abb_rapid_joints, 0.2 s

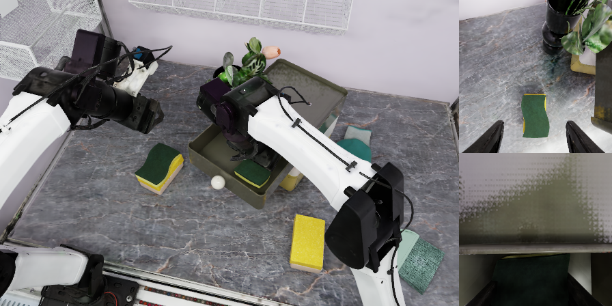R joints 53 125 125 -86 29 76, 327 -10 169, 42 -24 -87, -43 -90 4, 60. L joints -6 70 73 -53 7 9, 322 250 244, 60 -18 -77, -29 -96 0, 61. Camera -114 -21 765, 57 12 -81, 21 -98 1
T_ROB_R: MoveAbsJ [53.3,125.0,125.0,-85.8,29.3,76.2], vmax, fine, tool0;
T_ROB_R: g_MoveTo 59.6;
T_ROB_L: MoveAbsJ [-5.9,70.5,72.5,-52.6,7.1,8.6], vmax, fine, tool0;
T_ROB_L: g_MoveTo 60.7;

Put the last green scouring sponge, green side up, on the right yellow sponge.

T_ROB_R: MoveAbsJ [53.5,123.7,129.8,-88.7,29.5,76.4], vmax, fine, tool0;
T_ROB_R: g_MoveTo 49.0;
T_ROB_L: MoveAbsJ [-6.9,70.0,72.1,-52.0,6.5,7.9], vmax, fine, tool0;
T_ROB_L: g_MoveTo 60.4;
